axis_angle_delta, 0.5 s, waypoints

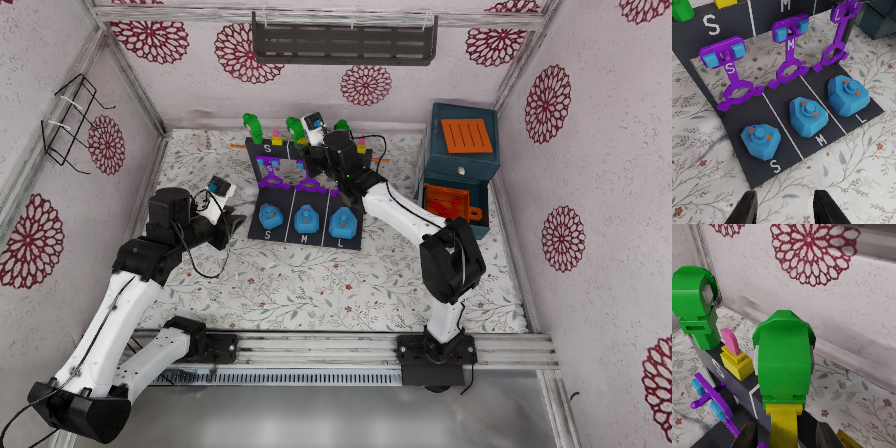R 459 31 273, 77 55 -31, 58 -81 0, 35. L 258 191 259, 67 -47 -58, -58 -82 -1, 36. Camera -150 -33 972, 48 -1 -88, 0 -100 2

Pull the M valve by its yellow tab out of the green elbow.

right position: 0.1 0.4 -0.2; rotation: 0.83 0.14 0.54 0.6; gripper: 2.9
left position: 0.0 0.0 0.0; rotation: 0.03 0.89 -0.45 0.1; gripper: 3.6
